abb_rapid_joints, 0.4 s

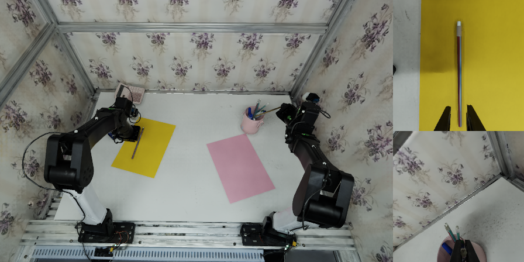R joints -16 89 55 13 -13 33, 462 -393 215, 94 -3 -33, -23 -78 -58, 4. L joints -6 106 75 -45 1 2, 386 261 66, 24 -4 -97, -13 -99 0, 15. Camera -118 -30 868, 57 0 -82, 1 -100 1
T_ROB_R: MoveAbsJ [-16.1,89.2,55.2,13.1,-12.9,32.9], vmax, fine, tool0;
T_ROB_R: g_MoveTo 3.8;
T_ROB_L: MoveAbsJ [-6.0,105.6,74.8,-45.1,1.2,1.7], vmax, fine, tool0;
T_ROB_L: g_MoveTo 15.5;

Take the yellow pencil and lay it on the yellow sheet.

T_ROB_R: MoveAbsJ [-23.5,87.5,74.5,-9.8,-28.4,25.7], vmax, fine, tool0;
T_ROB_R: g_MoveTo 0.0;
T_ROB_L: MoveAbsJ [-11.8,92.3,59.3,-28.1,8.0,8.0], vmax, fine, tool0;
T_ROB_L: g_MoveTo 31.7;
